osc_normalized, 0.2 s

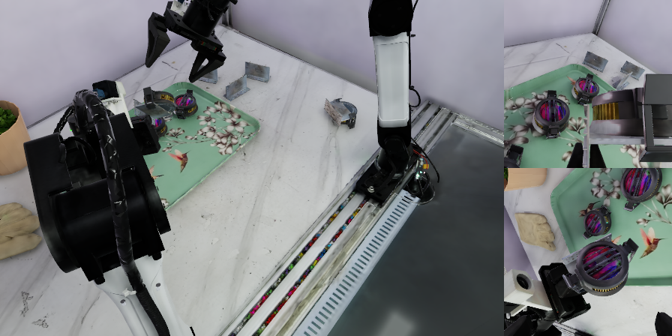R 383 -45 236, 26 54 -80, -32 -73 -60, 92. L 408 27 138, 53 -81 -25, -75 -58 31, 2. Camera -127 331 648, 43 -51 -75, -76 -65 1

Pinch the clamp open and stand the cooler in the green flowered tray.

[-0.002, -0.003, 0.001, -0.003, 0.005, 0.004, -1.00, 0.014, 0.013, 0.009, 0.015, -0.014, -0.019, 1.00]
